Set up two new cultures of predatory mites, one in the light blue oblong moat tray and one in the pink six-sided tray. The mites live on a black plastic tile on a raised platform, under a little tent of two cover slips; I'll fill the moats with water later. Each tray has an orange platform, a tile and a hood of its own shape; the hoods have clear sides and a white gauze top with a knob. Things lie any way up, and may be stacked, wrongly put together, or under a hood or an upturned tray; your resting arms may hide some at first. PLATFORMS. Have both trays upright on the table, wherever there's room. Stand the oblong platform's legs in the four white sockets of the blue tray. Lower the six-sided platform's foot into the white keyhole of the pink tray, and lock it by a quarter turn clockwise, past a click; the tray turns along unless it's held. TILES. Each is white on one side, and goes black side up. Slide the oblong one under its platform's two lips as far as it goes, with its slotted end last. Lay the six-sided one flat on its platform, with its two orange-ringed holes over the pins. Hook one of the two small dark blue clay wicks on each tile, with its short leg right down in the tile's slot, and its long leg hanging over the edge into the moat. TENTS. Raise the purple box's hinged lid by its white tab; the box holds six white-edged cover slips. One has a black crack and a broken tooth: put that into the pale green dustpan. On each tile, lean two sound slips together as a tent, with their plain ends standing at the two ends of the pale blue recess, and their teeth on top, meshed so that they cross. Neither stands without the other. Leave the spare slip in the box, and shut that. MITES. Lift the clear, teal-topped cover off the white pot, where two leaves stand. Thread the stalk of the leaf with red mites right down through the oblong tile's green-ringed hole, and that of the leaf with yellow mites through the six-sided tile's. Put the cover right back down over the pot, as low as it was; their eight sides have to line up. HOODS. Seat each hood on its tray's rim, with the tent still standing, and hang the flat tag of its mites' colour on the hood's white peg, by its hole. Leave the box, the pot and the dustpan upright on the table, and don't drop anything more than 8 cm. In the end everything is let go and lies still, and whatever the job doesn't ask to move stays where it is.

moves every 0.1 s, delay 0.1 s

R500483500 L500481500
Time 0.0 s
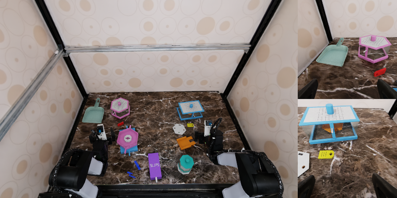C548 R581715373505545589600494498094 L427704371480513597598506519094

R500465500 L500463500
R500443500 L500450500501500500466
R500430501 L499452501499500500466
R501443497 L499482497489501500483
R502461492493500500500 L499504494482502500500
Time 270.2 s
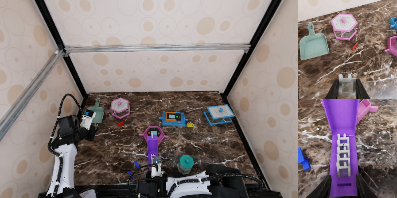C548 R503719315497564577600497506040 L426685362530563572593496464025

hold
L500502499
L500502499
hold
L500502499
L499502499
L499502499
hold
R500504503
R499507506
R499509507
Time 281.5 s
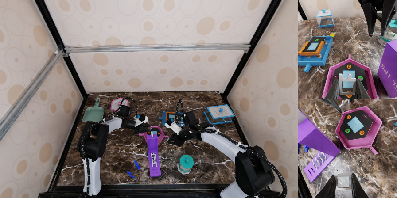C548 R527703348438576518556528578025 L504710375594532492492500400025

R482479527521476526500 L500504498496501497500
R481480527523477525500 L500504497495502497500
R480481527524479525500 L500505496495502497500
R478482527525480525500 L500505497495501498500
R477483528526481525500 L500503498496501499500
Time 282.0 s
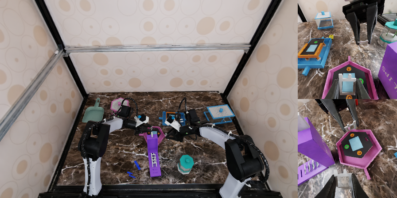C548 R525706357420558514532522592025 L505710375595530491491500400025

R476485526526483523500
R476484522524486520500
R481481517519489516500
R482480512515492513500 L500498502
R483482508511493511500 L500498502
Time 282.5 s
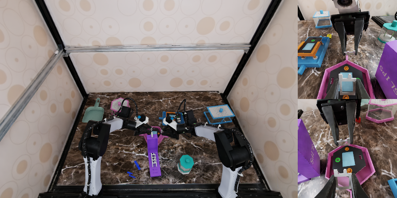C548 R520710364410542513517506598025 L505711374595529489490496401025

R483485505508494509500 L500498502
R484488503506495508500
R485488503504496507500
R486488504503496507500
R487490503503496506500
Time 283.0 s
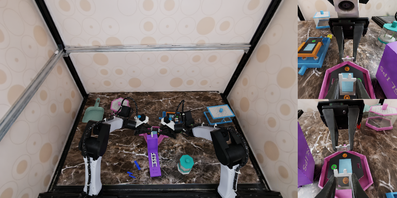C548 R516711366408537513514500599025 L505710374595529489490496401025

R488490503503497506500
R491488502502497505500
R493486502502497505500
R495487502501497505500
R495487502501498505500
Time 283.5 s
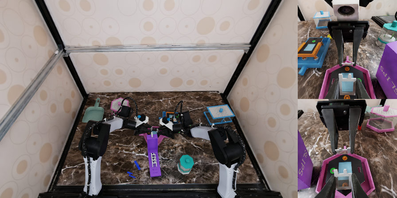C548 R514712366408536512513499599025 L505710374595529489490496401025

R495487502501498505500
R495487502501497505500
R496489501501497504500
R497491500501498503500
R499496499
hold
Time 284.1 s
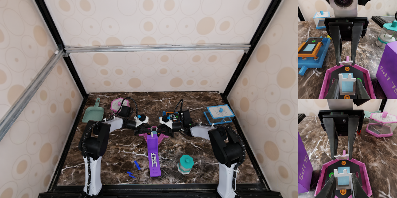C548 R513709367406532511511498599025 L505710374595529489490496401025

hold
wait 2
R498505500 L502504500
R496508500500500498500 L505507500
R495510500 L506510500501500501500
R496510500 L505510499
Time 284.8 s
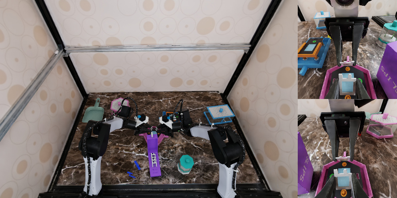C548 R512709366406532510510498599025 L505711375595529490490498401025

R496510502501502497500 L505511498
R496509504502502497500 L506513497499500503500
R496511504502502496500 L508515497499500503500
R496513505501503496500 L508516496498500504500
R498510506501503496500 L506513497499499503500
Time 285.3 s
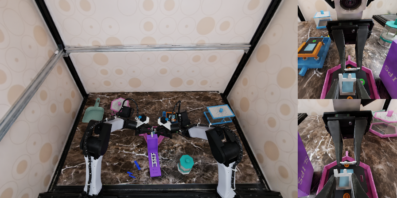C548 R511711365406533509509499600025 L506713375595529490490498401025

R499507506502503497500 L504510498499499503500
R500504507502503497500 L503508498
R500504506502503498500 L502508497
R500504506502502498500 L502508496
R500503505501502498500 L502508496
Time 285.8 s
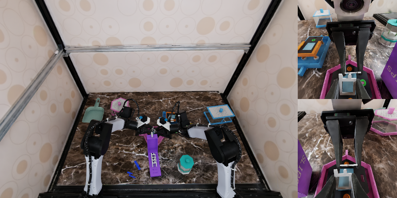C548 R510713366406534510510498600025 L507714375595530490490498401025

R500503504 L502508496
R501502503 L502506497
R500502501 L501503499
hold
hold
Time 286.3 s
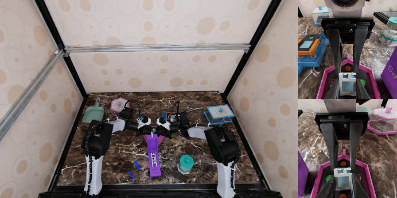C548 R510713367407535512512497599025 L507715374594532490490497400025

hold
hold
hold
hold
hold
R500501500 L500501499
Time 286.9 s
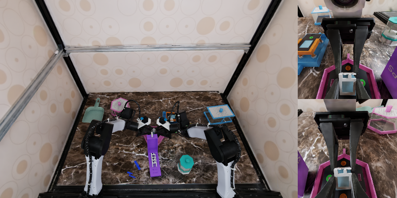C548 R510714367407536512512498599025 L507715374594532490490497400025

R499502500 L501503499
R499503499 L501503499
R498503499 L502503500
R500501500 L501502501
R502501501 L499501501
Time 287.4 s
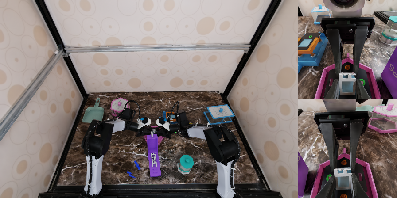C548 R510714367407536511511498599025 L507717374594532490491497401025

R502501501
hold
R502501501
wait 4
R500501499501500500527 L500500500500500500528
R500501499500500500527 L500500500500500500528
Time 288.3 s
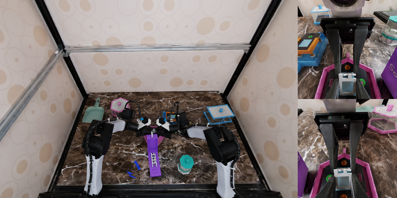C548 R510715367407536511511498599035 L508717374594532490490497401036

R500500499500500500516 L500499500500500500516
L501497500
L501497501
L500497501
L500497501
L500497501
L500497501
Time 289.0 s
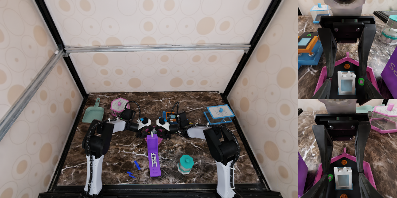C548 R510715367407536511511498599050 L507718374594532490490496401052

L500497501
L500497501
L501497501
L500497501
L500497501
L500497501
L501497501
L500497501
L500498501
L500498501
R501496502501501500500 L500495502
R501492504502501501500 L499492505502500499500
R504489504 L496489504
R506486503 L493488502
R516478501 L483483499
R524471498501500500500 L475476498
R530466493499499499500 L471472497499499500500
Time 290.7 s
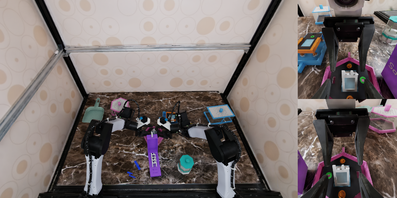C548 R512713368407536513513497599050 L505715376594533491491498400052

R531466488497499499500 L471472493
R527473482493499497500 L472478488497497502500
R522479479490501495500 L473484485497494504500
R517484474486503492500 L467487483497489507500
R514487472484505490500 L461491483497485510500
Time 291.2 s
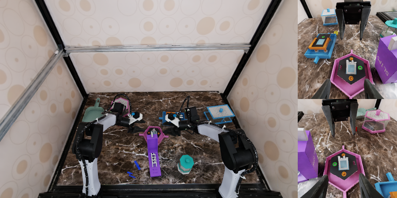C548 R523702365409539515515499599050 L494704376593536497497500400052

R511492477486506490500 L468497488496486509500
R510496478485509488500 L466499490495485511500
R509500478482511486500 L464501489494484512500
R507501479484510487500 L469504489494486510500
R506501478484512487495 L464501489494484511500
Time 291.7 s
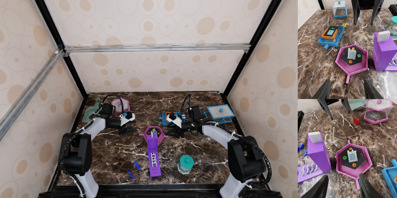C548 R526697359415550516524510597050 L479698373588546515515503401052

R507500478484514485495 L463501488494483511500
R506501481486512487494 L468505488494485510500
R506501479486514487495 L465503487494484511500
R506502479486516486500 L462503487494482511500
R506502481488514487500 L467505488493484510500
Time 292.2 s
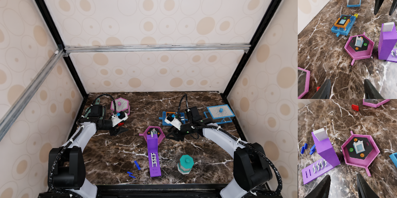C548 R525696352425564517538519591043 L466694371577556531533508406052

R505501480489516486500 L464503488494483510500
R506503479489519485500 L462503488494483511500
R506503482491517487500 L466506488494485509500
R506503481493518487500 L463504487494483510500
R507505482494521486500 L462504486494482511500
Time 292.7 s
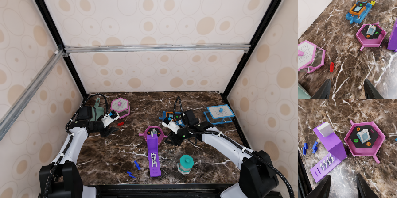C548 R523695345438575521554522581042 L451689369562564546550514414052

R506505483495518488500 L467506487493484509500
R506504483496520488500 L464504487494483510500
R507504484498523487500 L461503487494482510500
R506504486499521489500 L465503490495484509500
R505504483501523489500 L462499490496483510500
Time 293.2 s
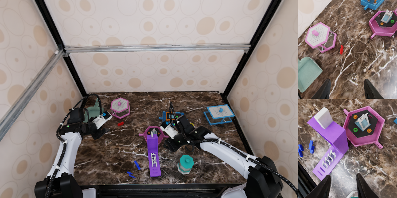C548 R520696338453584528570516569042 L438686365543571556564520425052

R506505484504527489500 L460496490497483511500
R504507481507529489500 L468496493497486508500
R502507480510531491500 L479497497498491506500
R502508484513532494500 L490500500498495503500
R501508487516533497500 L494502500498497501500
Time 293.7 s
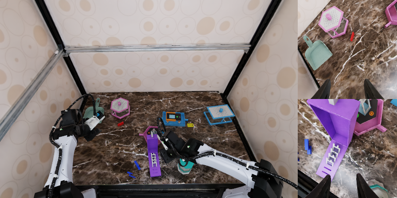C548 R516701327474587542587502549042 L427684362527576560572525435052

R497511490520532500500 L495502501499497501500
R492513492522531503500 L495501501
R489519496523528505500 L496501502
R488518500522525507500 L497500502
R492510506518520507500 L498500502
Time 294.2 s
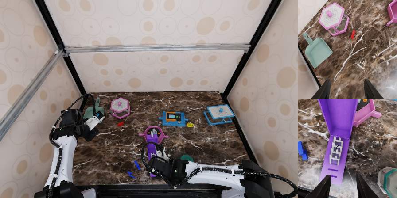C548 R510710319488579560596493528042 L426685362525576559573525436052

R493504509515516507500 L499500502
R493502509514512506500
R493506507512509504500
R494508506510507502500
R496507507508506501500
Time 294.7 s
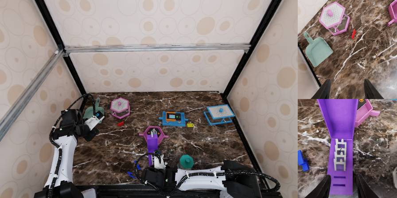C548 R506715319492570571599497514042 L426685362525577559573525437052

R497505507508505501500
R497504505507504500500
R497504505507504500500
R498504504507503499500
R498503505507503499500
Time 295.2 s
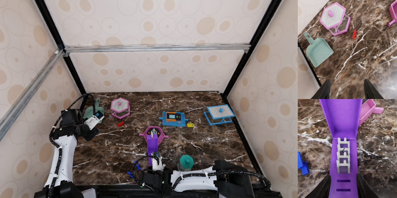C548 R504719320492568572599499512042 L426685362525576560573526437052

R499500505507503499500
R501498505506503499500
R502497505506503499500
R502497504506503499500
R502497504506503499500
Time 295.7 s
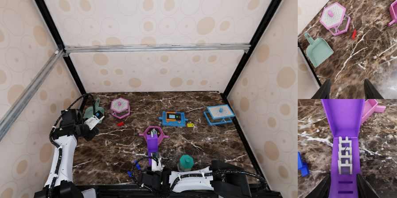C548 R503720320492568573599499511042 L426685362525576560573526437052

R503497504506502498500
R502497504505502498500
R502497504503502499500
R501497502
R500498501
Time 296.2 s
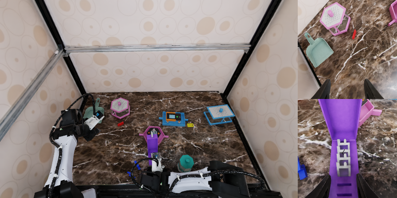C548 R503719321495564576600498509042 L426685362525576560573526437052

hold
hold
hold
hold
hold
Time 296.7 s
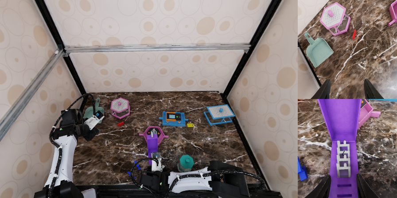C548 R503719321495564577600498508042 L426685362525576560573526437052

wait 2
R499504503
R499507505
R499509507
R498507505
R499508506
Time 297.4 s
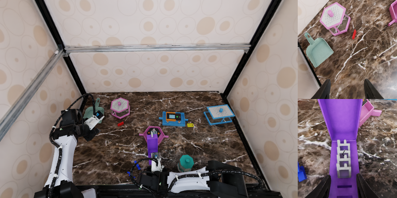C548 R503720321495564577600497508042 L426685362525576560573526437052

R500509506
R501512506
R502513506
R502511504
R501508502
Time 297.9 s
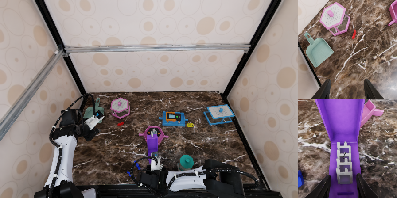C548 R503722323495563577600498508042 L426685362525576560573526437052

R501505501
R502505501
R502505500
R502505500
R502505500
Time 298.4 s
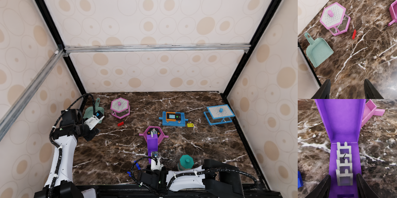C548 R503723324495564577600498508042 L426685362525576560573526437052

R501503500
hold
hold
hold
hold
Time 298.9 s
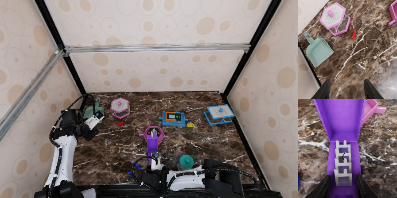C548 R503724324494565576600498509042 L426685362525576560573526437052

hold
R500500500500500500495
R501500500500500500495
R500500500500500500494
R500499500500500500494
R499499500501500500494
R500499500501500500494
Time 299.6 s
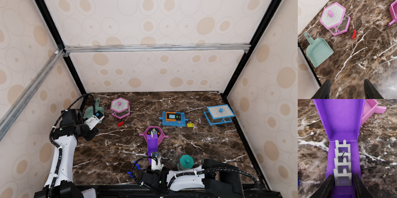C548 R503724324495565576600498509033 L426685362525576560573526437052

R499499500500500500494
R500499500500500500494
R500499500500500500494
R500499500500500500494
R500499500500500500494
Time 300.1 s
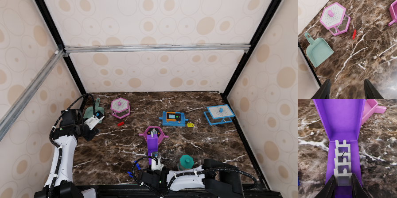C548 R503724324495565576600498509025 L426685362525576560573526437052

R500499500500500500495
R500499500500500500495
R500499500500500500507
hold
hold
hold
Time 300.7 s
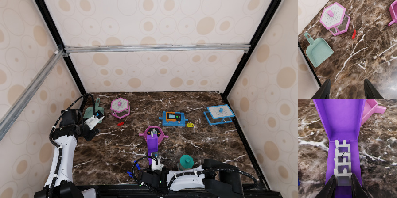C548 R503724324495565576600497509025 L426685362525576560573526437052

R499498499
R499497497
R499495500
R500493504
R500491507
R499489508
R498490506
R498490504
R498491503
R498491502
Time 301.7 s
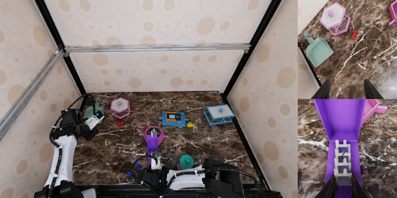C548 R503724324495566575599496510025 L426685362525576560573526437052

R498490505
R499488507
R498487509
R498485510
R498484511503501502500
R498483512503502502500
R497483511503502502500
R497484510503502503500
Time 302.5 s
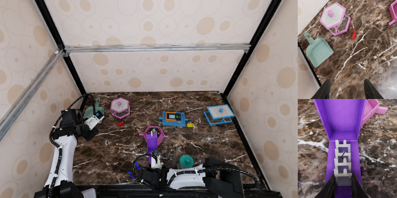C548 R503724325495567574599495511025 L426685362525576560573526437052

R497484509504502503500
R497484508504502503500
R497484508504502503500
R497484508504502503500
R497485508504502503500
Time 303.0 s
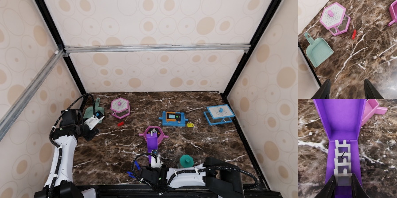C548 R503724325496567574599495510025 L426685362525576560573526437052

R497486507504501503500
R496489504504501503500
R497494500503500502500
R497501498
R501510496
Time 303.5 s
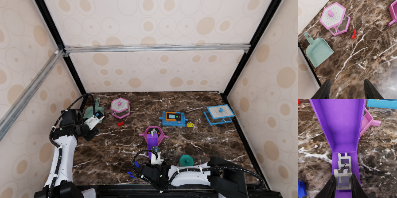C548 R502717329495562578600499507025 L426685362525576560573526437052

R502513495497498498500
R502513495497498497500
R502513495497499497500
R502512495497499497500
R502510495497499498500
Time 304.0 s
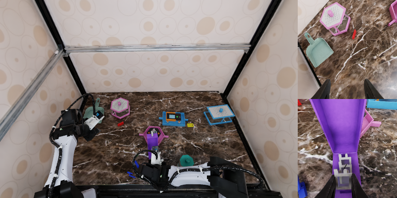C548 R502717329495562578600499507025 L426685362525576560573526437052

R502507496497499499500
R501504498
hold
hold
hold
